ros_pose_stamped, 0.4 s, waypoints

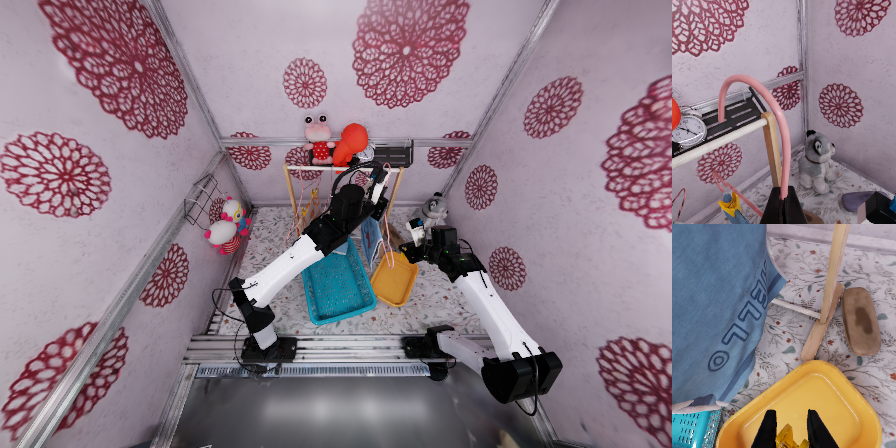R 301 -207 244, 63 39 -67, 39 -91 -16, 19. L 347 -90 492, 75 -67 -3, -66 -74 -10, 4. Camera -112 56 891, 63 0 -77, 0 -100 0
right_pose: {position: {x: 0.3010, y: -0.2066, z: 0.2442}, orientation: {x: -0.899, y: -0.153, z: -0.379, w: 0.154}}
right_gripper: {position: 0.0194}
left_pose: {position: {x: 0.3468, y: -0.0897, z: 0.4918}, orientation: {x: 0.656, y: -0.290, z: 0.663, w: 0.214}}
left_gripper: {position: 0.0036}

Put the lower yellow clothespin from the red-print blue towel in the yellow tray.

right_pose: {position: {x: 0.2992, y: -0.2295, z: 0.1130}, orientation: {x: -0.966, y: -0.123, z: -0.226, w: 0.028}}
right_gripper: {position: 0.0173}
left_gripper: {position: 0.0000}
